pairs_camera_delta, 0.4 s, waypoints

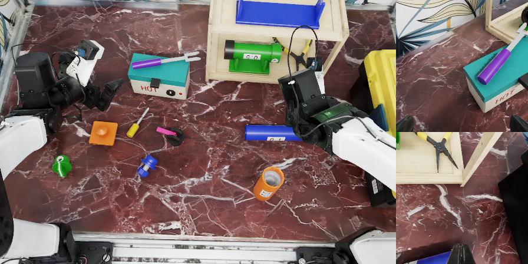R 265 -62 802, 34 -27 90, 94 8 -33, 0. L -223 -143 811, 47 -51 72, 79 60 -10, 93. Camera 822, 1 -41 -91

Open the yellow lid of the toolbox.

R: position x=+15 y=+22 z=-24 rotation rx=-14.7 ry=+20.4 rz=-4.6 | L: position x=+33 y=-9 z=-5 rotation rx=-9.7 ry=+5.2 rz=+21.4
